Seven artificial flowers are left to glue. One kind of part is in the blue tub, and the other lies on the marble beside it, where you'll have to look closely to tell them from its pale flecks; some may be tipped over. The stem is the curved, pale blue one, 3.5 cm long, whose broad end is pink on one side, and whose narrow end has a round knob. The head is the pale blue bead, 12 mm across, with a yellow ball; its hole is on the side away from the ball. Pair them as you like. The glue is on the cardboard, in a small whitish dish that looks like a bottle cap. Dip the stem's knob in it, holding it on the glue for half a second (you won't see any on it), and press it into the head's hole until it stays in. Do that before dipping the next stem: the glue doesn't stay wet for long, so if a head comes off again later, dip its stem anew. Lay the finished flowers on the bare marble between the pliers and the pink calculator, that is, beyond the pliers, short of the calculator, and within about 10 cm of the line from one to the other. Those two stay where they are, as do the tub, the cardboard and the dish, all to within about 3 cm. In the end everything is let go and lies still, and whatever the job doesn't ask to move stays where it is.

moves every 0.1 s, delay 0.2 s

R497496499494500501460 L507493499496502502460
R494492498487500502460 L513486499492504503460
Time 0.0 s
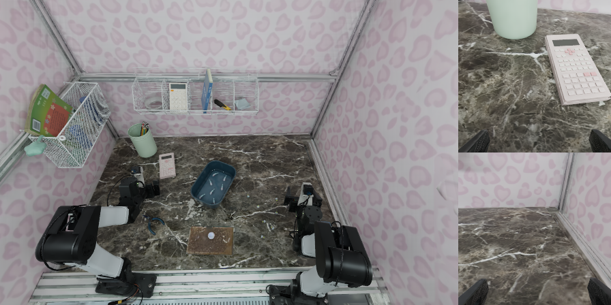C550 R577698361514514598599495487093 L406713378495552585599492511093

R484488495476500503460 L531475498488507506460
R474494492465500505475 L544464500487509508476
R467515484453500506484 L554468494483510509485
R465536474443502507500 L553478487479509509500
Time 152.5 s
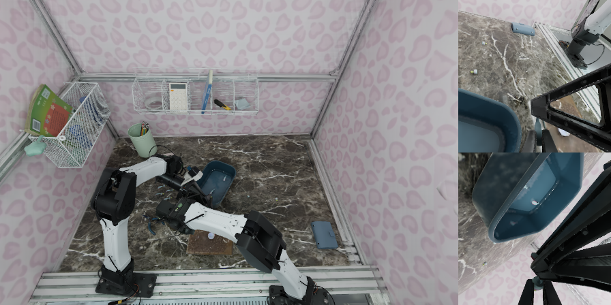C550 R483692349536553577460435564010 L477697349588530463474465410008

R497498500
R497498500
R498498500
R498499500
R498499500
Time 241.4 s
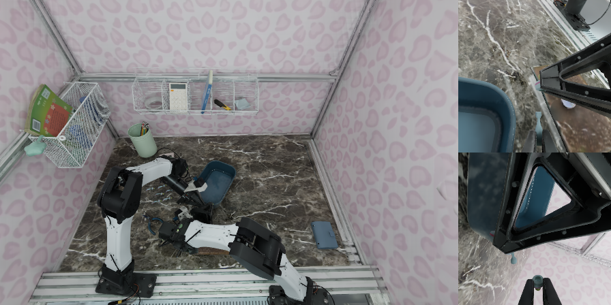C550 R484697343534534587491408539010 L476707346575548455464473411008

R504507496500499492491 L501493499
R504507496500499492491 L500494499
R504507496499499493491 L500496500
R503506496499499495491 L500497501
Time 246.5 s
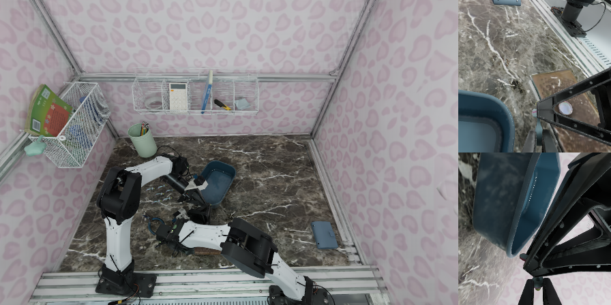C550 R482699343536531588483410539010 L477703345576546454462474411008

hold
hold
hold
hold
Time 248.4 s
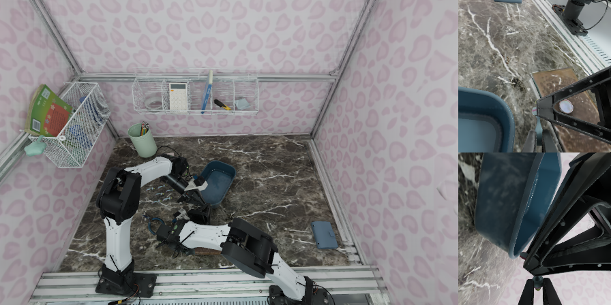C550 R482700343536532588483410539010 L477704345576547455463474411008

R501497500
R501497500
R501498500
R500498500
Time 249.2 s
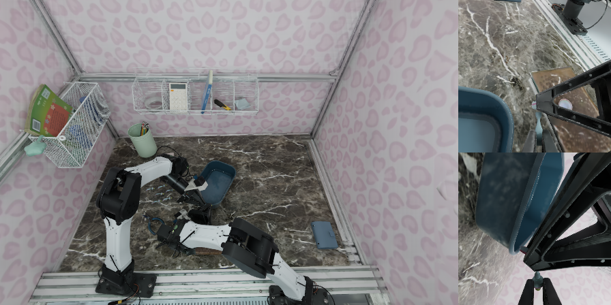C550 R483700343537532587481411541010 L476704345575548454463473411008

R497499501
R497499501
R498499502
R498499501
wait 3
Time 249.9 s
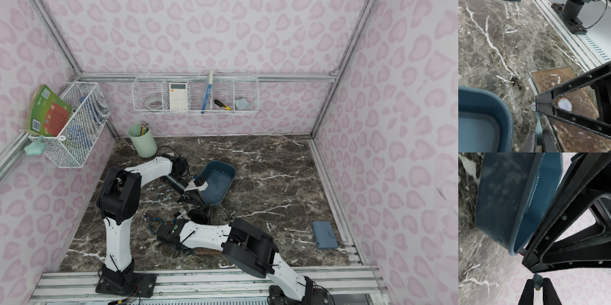C550 R482700343536532587482410540010 L476704345575548454463473411008

R508494498
R515489495
R535487487
R550486480
R559496475 L501497501
R558504475 L501495501
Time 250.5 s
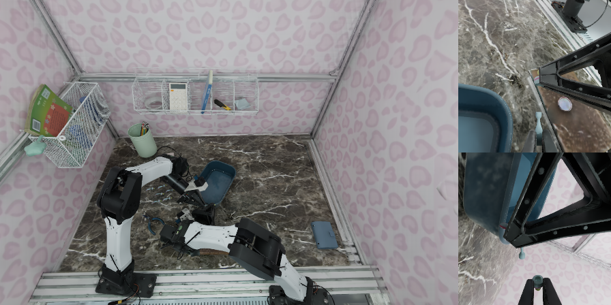C550 R491694340536530588483409538010 L476706345574549454463472411008

R558510475 L502492498504500502493
R558512475497501501491 L502488496508500507493
R558512475497501502491 L503489487515501515493
R557512475497500502491 L505490479521502521493
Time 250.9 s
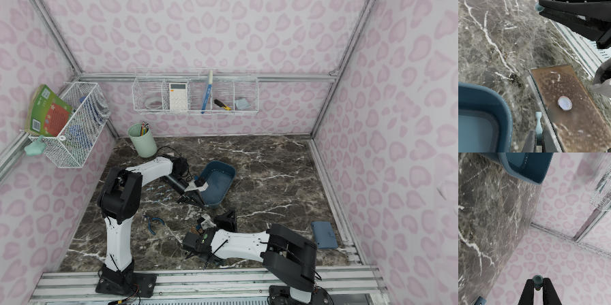C550 R512692333536529588482409537010 L476706345573551454464471411008

R558512474497500501491 L506497473524503525493
R558513474497500500491 L506507475525502527493
R558514474496500500491 L503518478525500528493
R559514473496500498491 L502523481526499528493
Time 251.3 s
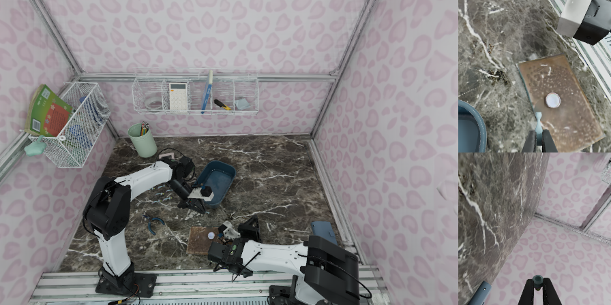C550 R531692325536529589486408536010 L478703334556573461463479409008

R547513478495499497491 L502525485527498528493
R535512482495499495491 L502525489528498527493
R523512488494499494491 L501522498525497522493
R517512490494500494491 L500519505522496517493
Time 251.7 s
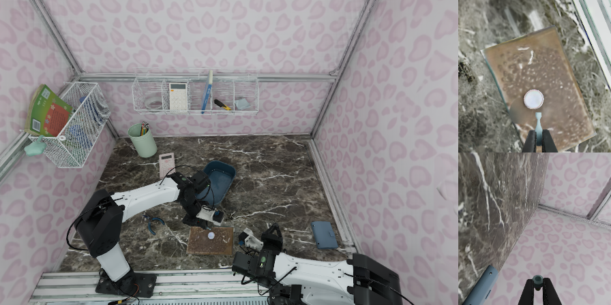C550 R547693319535529589490407534010 L479712322527593474462486409008

R512511492494500494491 L500511512516496509493
R508511494494500494491 L500506513511496504493
R506512495494500495491 L501504511507497501493
R505512495494500495491 L502503507505498500493
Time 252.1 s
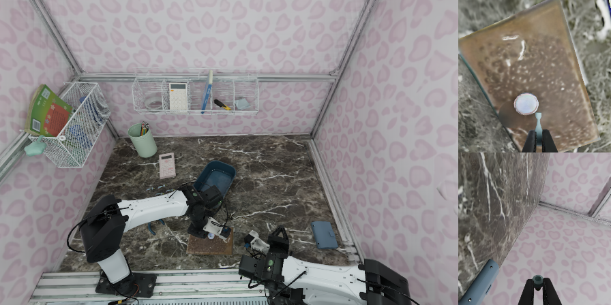C550 R549693318535529589489407535010 L479716321513598488463494407008

R505512495494500495491 L502503506504498499493
R505512495494499495491 L503503505503499499493
R505511496495499496491 L503502504
R503508497496500498491 L503500503
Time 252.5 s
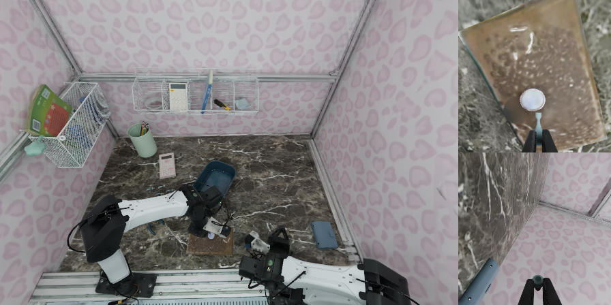C550 R550694318535529589487407535010 L478717322512599492465497406008

R501505498496500499491 L502500502
R499503499
hold
hold
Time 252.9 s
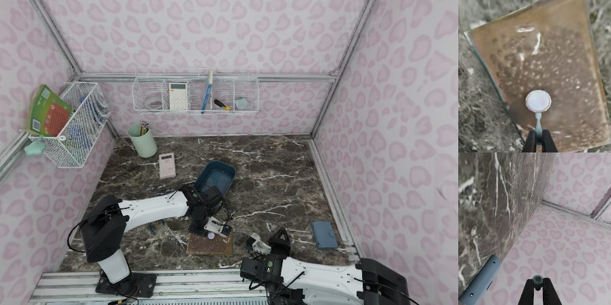C550 R551696317536531588485409539010 L479716324513599494465499406008

hold
hold
R499498500
hold
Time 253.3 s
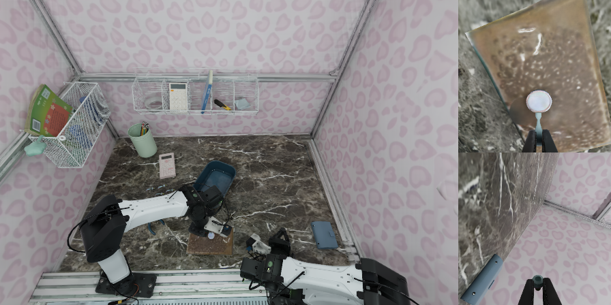C550 R551696317536532588485409540010 L479716324513599494465499406008

hold
hold
hold
hold
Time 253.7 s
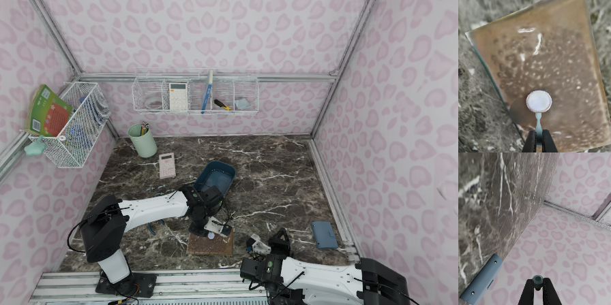C550 R551696317536532588484410540010 L479716324513599494465499406008

hold
hold
L499505499
L499509499
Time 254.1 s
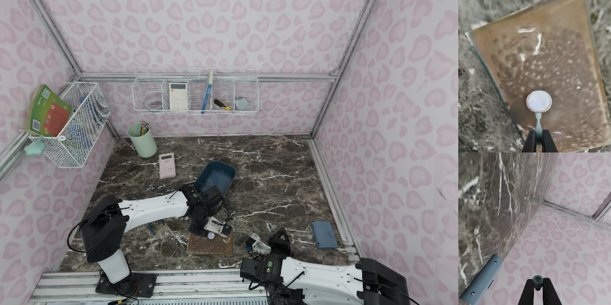C550 R551696317536532588485409540010 L479716324513599494465499406008

L500512500
L502509502
L504507503
L505506504
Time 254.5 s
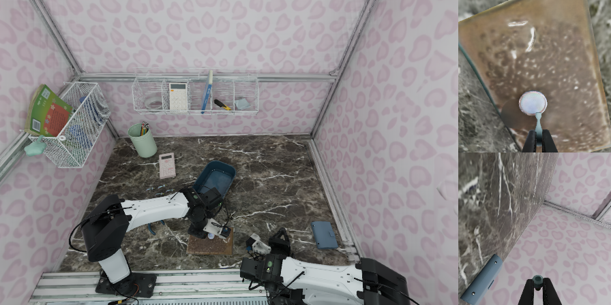C550 R551696317536532588485409539010 L478720322511599492465496406008

L505506503
L504506503
L504506502
L504503503
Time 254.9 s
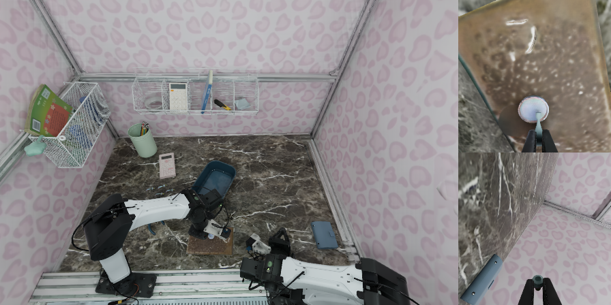C550 R551696317536532588485409539010 L478722323511599492465497406008

L504502502
L503502502
L503502502
L503502502
L503502502
L503502502
L503502502
L503502502
L503501502
L503501501
L503501501
L503501502
L502501502
L503501502
L503494501
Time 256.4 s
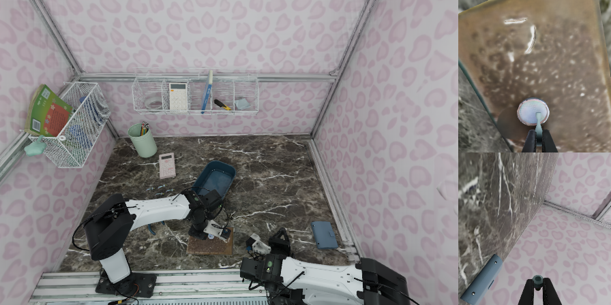C550 R551696317536532588485409539010 L478722323512599493465497406008

L503486502
L503477502
L503468502
R490500505 L500459508495499490493
R480500509 L495453513490498483493
R464500515 L488451523483497474493
R455501519 L488449529480498468493
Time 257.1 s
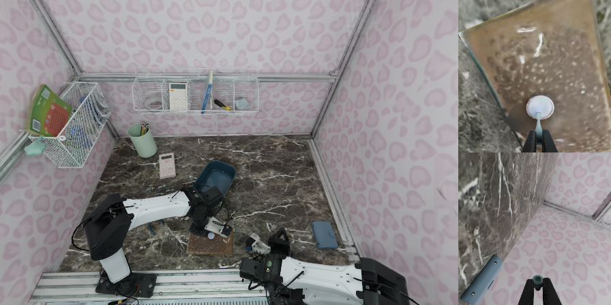C550 R549695317536532588485409540010 L478717326517598489467495406008

R450501521502500503491 L492454530478500464493
R449500522502501504491 L495458527476503462493
R450500522502501503491 L503470521474504461493
R451500522502501502491 L507475517472504460493
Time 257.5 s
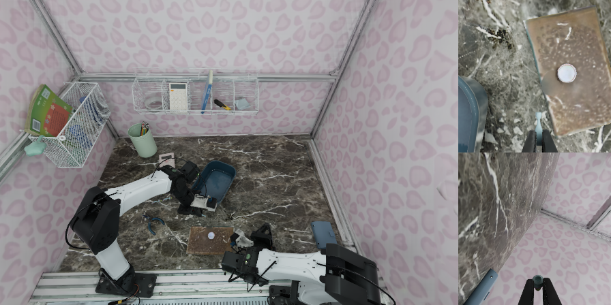C550 R533696323535532588483410540010 L472708341547585476474488404008

R453501522 L513478504478504467493
R454501522 L517478496484503474493
R454502523 L515476490490502482493
R454502523 L514477492493501487493
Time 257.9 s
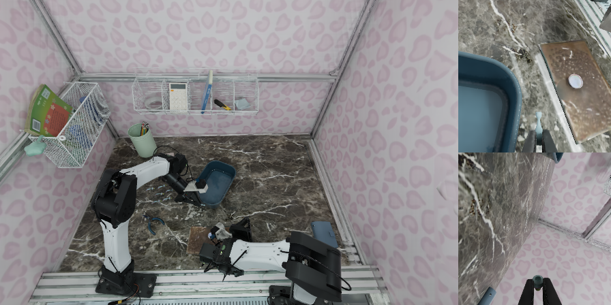C550 R515696329534532588484409539010 L472709347568561459468474409008

R456502523 L511480494495501491493
R457503522 L509483496495500493493
R458504522500501497491 L506484496496500495493
R459506522500501496491 L505484496496500496493
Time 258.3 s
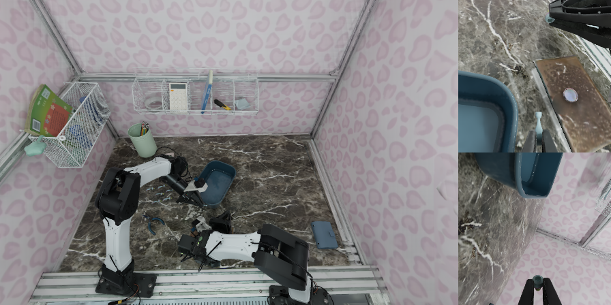C550 R497697336533533588487409539010 L475708346572553456465475410008

R471506517500501496491 L504485497497500496493
R483506513500501495491 L504485497497500497493
R498504507500501495491 L503487497497500497493
R503503506500501495491 L502491496497500498493
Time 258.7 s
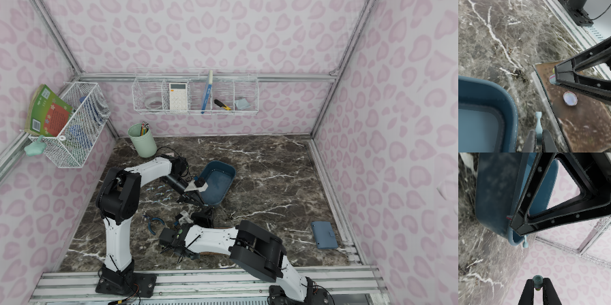C550 R483698340533533589488408538010 L476706346574551456464475410008

R505502505500502496491 L500495497
R505502505500502497491 L500497498
R505502505501502497491
R506503504
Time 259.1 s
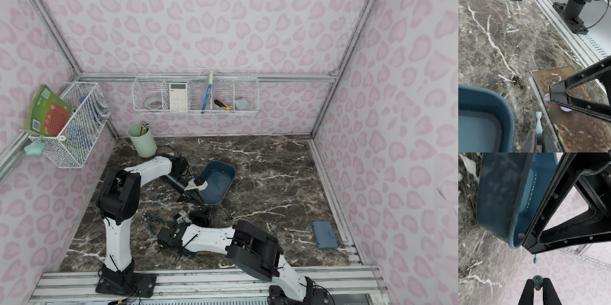C550 R483698341533532588486409539010 L476704345575549455464473411008

R505503504
R503502502
hold
hold
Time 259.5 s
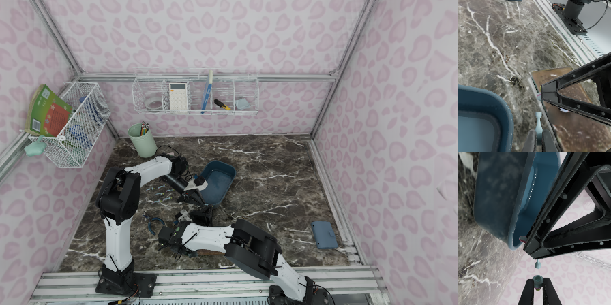C550 R484699342536531588484409539010 L476704345575548454464472411008

hold
hold
hold
R499501501
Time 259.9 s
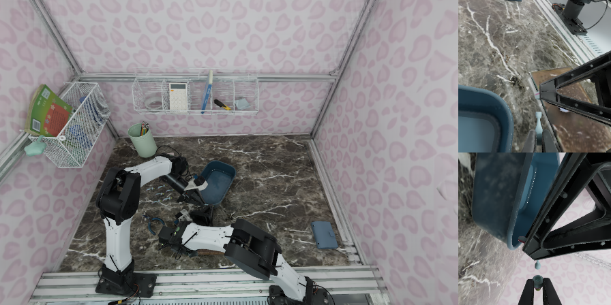C550 R484699342536531588484409538010 L476704345575548454464472411008

R498502503
R499501503
R498501503
R498500502
R498500501
R498500501
R498500501
R498500501
hold
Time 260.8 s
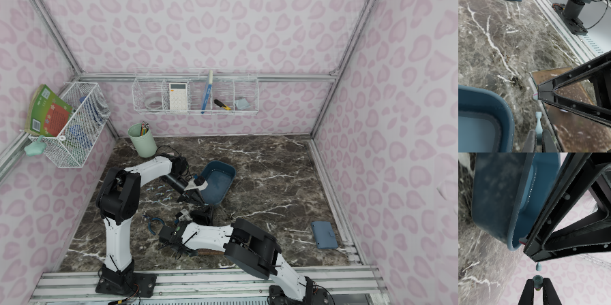C550 R484699342536531588484409538010 L476704345575548455464473411008

hold
hold
hold
hold
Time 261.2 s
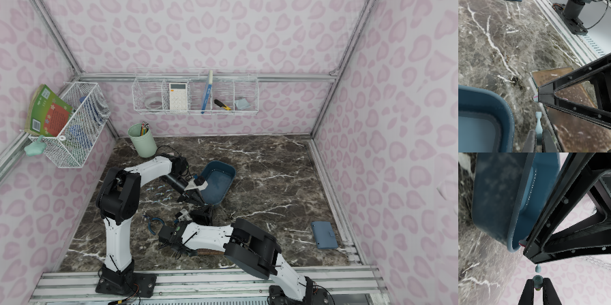C550 R484699342536531588484409538010 L476704345575548455464473411008

R497500501
R495501502
R494501503
R495502502
R495501501499499500491
R496501500499499501491 L501499499
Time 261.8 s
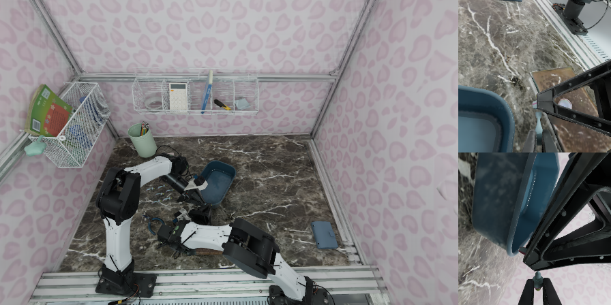C550 R483699343536531588485409538010 L476704345575548455464473411008

R493501500500499503491 L504496498500500498493
R490502500500499505491 L507494497499500497493
R484503499501499509491 L513488495498501494493
R478504498501498513491 L518482492497501490493
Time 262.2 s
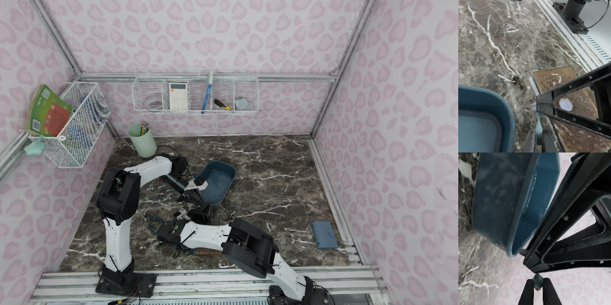C550 R482700344536531588483409538010 L476704346575549455464474411008

R474505498501498516491 L522477490496501487493
R468506497501497519491 L526472487495501484493
R468506497501497519491 L526472488495501484493
R469506497501497519491 L525472488495501484493
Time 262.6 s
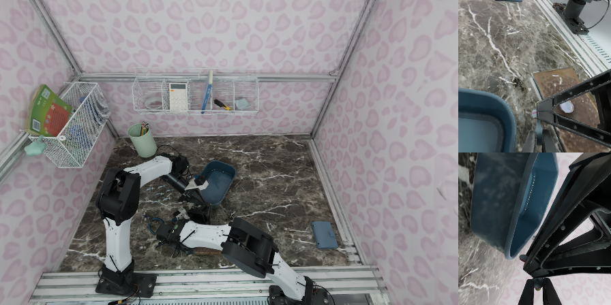C550 R482699344536530588484409538010 L477703346575549455463474411008

R477505498501498514491 L518480491496501489493
R486504499500499509491 L511488494497500493493
R494503499500500504491 L504496496498500497493
R501501500499501500491 L497503499499500501493
L498503498
L498502498
R498501498 L499502498
R498501498 L499502498
R499501499 L499502498
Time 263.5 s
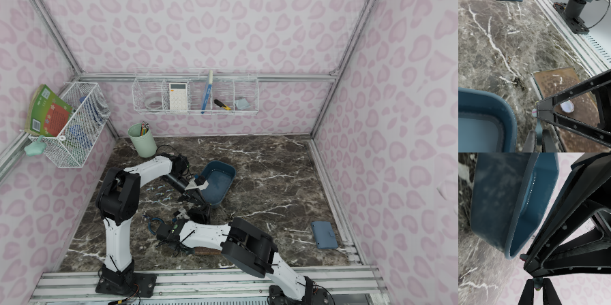C550 R482699344536530588483409538010 L477703346575549455463474411008

L499502498
L499502498
L499502498
L499502498
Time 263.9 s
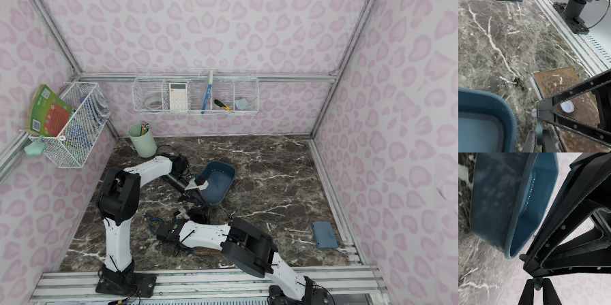C550 R482699344536530588484409538010 L477703346575549455463474411008

L499502498
L499502498
L499501498
L499501498
L499501498
L499501498
L499501498
L499501498
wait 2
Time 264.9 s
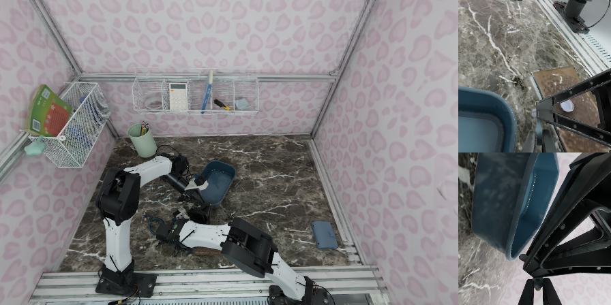C550 R482700344536531588485409538010 L477704346574550455464474411008

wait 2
R500499500500499499514
R500499500500499499514
R501499500500500499512
R502499499 L502500502
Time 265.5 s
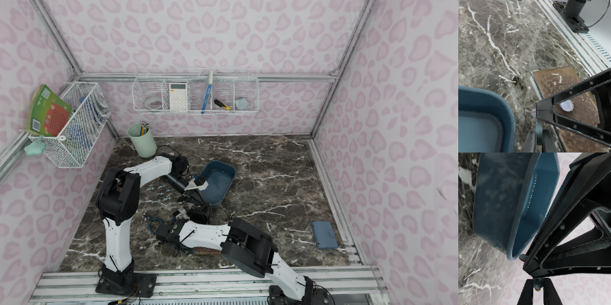C550 R481700344535532588486409539022 L476704345574549454463473411008

R503499499 L502500503
R502499499 L502500504
R503499499 L502500504
R503499499 L501500504
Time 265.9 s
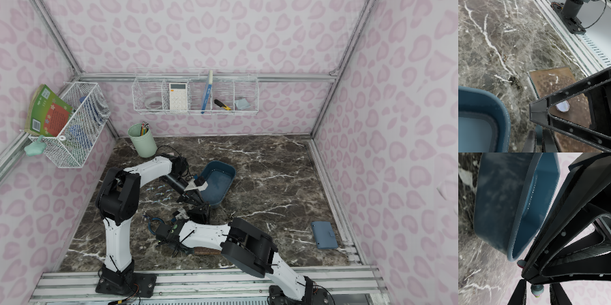C550 R481700344536532588485409539023 L476704344574549454463472411008

R507498498 L499500505
R511497496 L496500505
R520495494498499508500 L482500510503497504493
R525490494496499517500 L469501514504495509493
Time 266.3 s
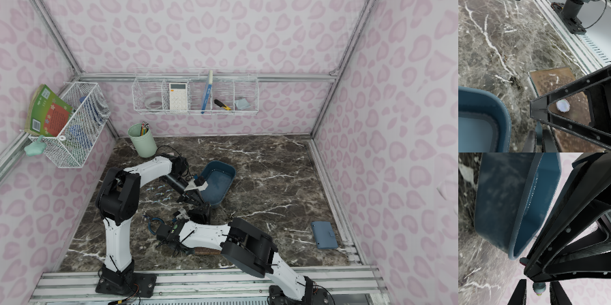C550 R483701343537531588483410540023 L476704345574549454463472411008

R532490494490498526500 L449505519505492514493
R530491499488499534500 L436507520506490518493
R529495502486499538500 L430508516507491520493
R526499502485498539500 L429511512507491521493
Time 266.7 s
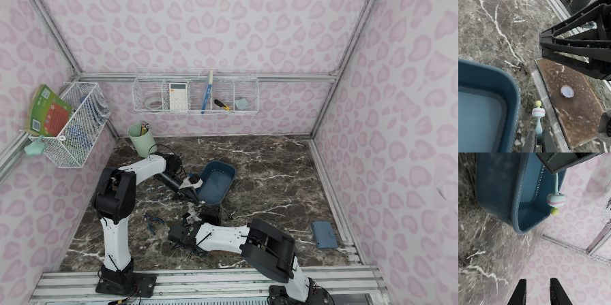C550 R496698340531544585499411546023 L465705351574555462473473408008

R522502502484497539500 L429514510507491521493
R520503501483497538500 L428517510507491521493
R517502501483497538500 L428518512508491521493
R516501500482497538500 L428519514510490521493
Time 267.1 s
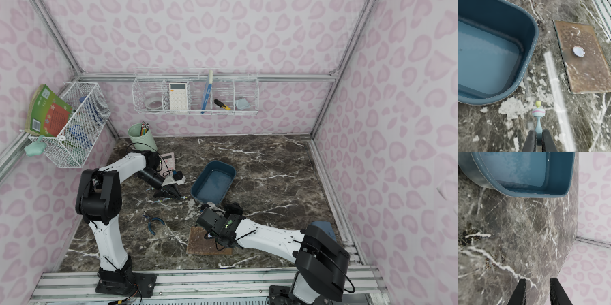C550 R512697341515565575531425558023 L444708356568569475490474404008

R515501499481497538500 L429520514510489521493
R513501498480496538500 L429521515511489521493
R510501497479495538500 L431524517512487520493
R508502494478495537500 L431527517513486520493
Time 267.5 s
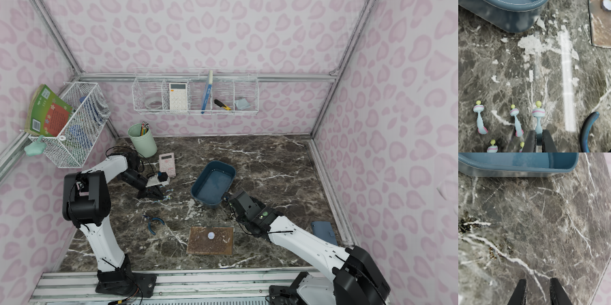C550 R524697342495579562559452566023 L423714360559580489508480402008

R500501492480494534500 L446525515512488518493
R493498492482493532500 L460521514511489516493
R484493494489492524500 L476511512509493513493
R481491498495491517500 L484504510506495510493
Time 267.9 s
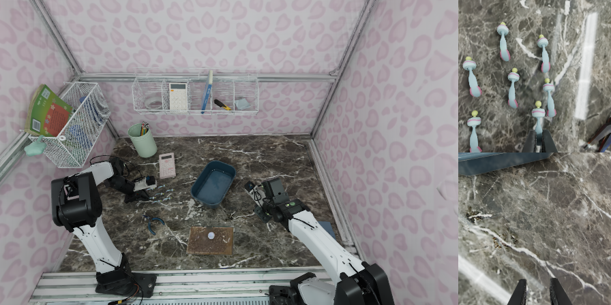C550 R533699342473586544573488567023 L407723362549587503523491403008

R482490500500492510500 L488498509505497507493
R486491503502493507500 L490498506503497506493
R488491505503495505500 L491498504502498506493
R490491506504495504500 L492498503502498505493
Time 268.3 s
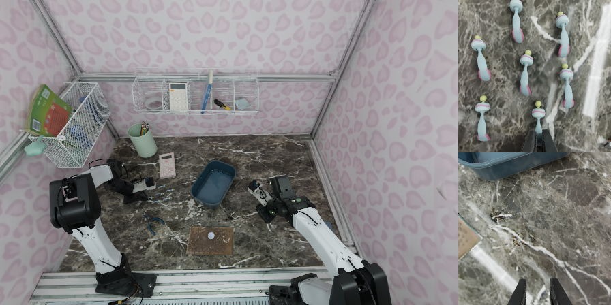C550 R531699340463585537572501570023 L406724364545589507525495403008

R492492506504496503500 L493498502501498504493
R495494506503498502500 L496499500
R497496505503499502500
R498498504
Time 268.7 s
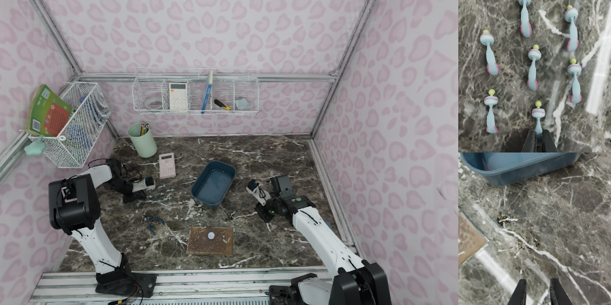C550 R529698340459584537569502572023 L404724365542590509526498404008

R500499502
hold
R501501499
R501502498
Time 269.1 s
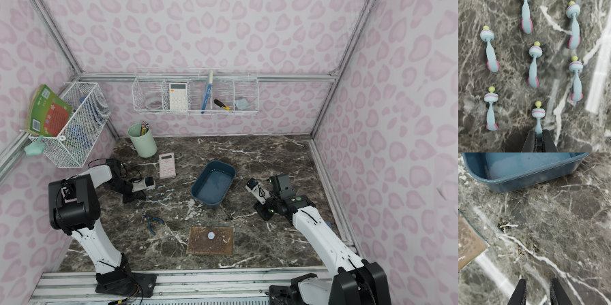C550 R528697341457582539568501573023 L403724364541591509527498404008

R501502498
R501502498
R501502498
R501502498
R501502498
R501502498
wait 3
